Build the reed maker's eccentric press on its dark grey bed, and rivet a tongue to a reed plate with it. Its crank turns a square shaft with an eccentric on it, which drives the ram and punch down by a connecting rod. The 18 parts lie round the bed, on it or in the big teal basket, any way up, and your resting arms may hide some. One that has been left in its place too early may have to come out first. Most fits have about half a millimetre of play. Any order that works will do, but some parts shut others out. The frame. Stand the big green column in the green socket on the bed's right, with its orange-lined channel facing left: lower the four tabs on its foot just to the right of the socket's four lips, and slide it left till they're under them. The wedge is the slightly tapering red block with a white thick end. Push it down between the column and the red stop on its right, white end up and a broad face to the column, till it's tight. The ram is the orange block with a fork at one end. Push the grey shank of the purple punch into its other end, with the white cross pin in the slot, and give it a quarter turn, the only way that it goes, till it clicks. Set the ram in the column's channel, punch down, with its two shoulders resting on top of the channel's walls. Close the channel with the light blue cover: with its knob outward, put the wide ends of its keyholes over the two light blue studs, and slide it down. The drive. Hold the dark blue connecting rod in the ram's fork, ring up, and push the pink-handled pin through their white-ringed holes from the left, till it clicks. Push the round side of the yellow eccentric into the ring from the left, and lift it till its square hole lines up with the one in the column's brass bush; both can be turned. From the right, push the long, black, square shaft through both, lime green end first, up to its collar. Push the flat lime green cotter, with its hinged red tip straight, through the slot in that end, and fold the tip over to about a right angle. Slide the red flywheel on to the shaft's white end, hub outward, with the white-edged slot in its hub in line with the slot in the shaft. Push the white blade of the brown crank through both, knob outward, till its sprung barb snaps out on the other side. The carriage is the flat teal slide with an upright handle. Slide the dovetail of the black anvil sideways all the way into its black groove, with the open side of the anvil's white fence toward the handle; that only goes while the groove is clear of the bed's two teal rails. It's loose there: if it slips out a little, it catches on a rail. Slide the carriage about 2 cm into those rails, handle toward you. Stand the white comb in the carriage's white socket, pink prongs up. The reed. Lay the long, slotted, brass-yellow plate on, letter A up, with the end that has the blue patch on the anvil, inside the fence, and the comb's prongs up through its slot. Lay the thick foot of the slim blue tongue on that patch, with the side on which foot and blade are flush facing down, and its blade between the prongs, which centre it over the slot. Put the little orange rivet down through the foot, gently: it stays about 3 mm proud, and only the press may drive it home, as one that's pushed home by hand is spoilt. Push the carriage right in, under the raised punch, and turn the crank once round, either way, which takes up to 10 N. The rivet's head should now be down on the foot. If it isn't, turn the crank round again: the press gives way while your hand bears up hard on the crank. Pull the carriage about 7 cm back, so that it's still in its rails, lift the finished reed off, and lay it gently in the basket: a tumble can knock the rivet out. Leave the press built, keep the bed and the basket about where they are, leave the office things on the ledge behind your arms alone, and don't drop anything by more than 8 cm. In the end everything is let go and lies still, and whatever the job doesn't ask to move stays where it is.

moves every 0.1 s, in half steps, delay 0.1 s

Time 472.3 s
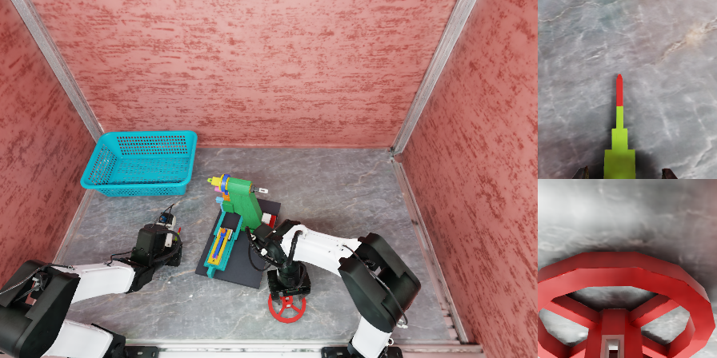C551 R515712318507596474598498519049 L429716362508572569599501488040

R491512504502500503495 L497502509503498498495
R491508504501500504495 L498502508503498498495
R491506504501500504490 L496500505502498499490
R492506503501500504490 L496500505502498499490
R492504503501500504493 L495500503502498499491
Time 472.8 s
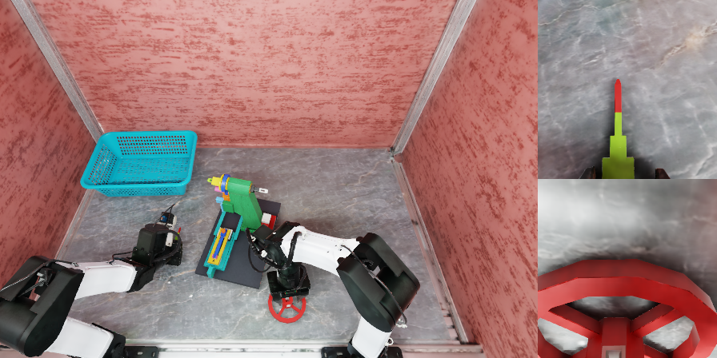C551 R515713318507596474598498519037 L429717363508571570599501488028

R494504502 L497502502
R496502501 L496502501
L496504501
L496504498
L498504497
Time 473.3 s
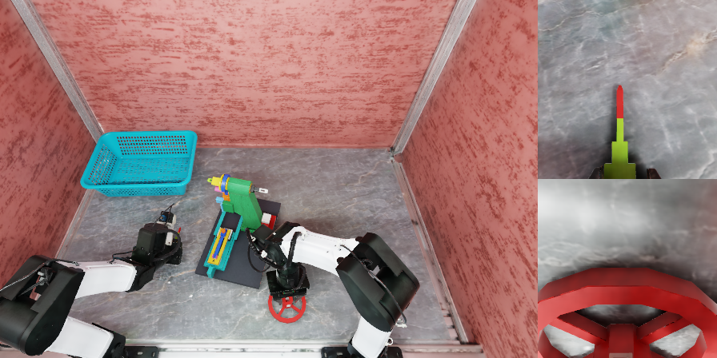C551 R514714318505597475598500519036 L429716364508570571599501489024

R500500500500500500495 L499504496498500501495
R500500500500500500495 L499504496498500501495
R500500500499500498490 L499504496498500501490
R500500500499500498490 L499504496498500501490
R500500500500500500490 L498504497498500501492
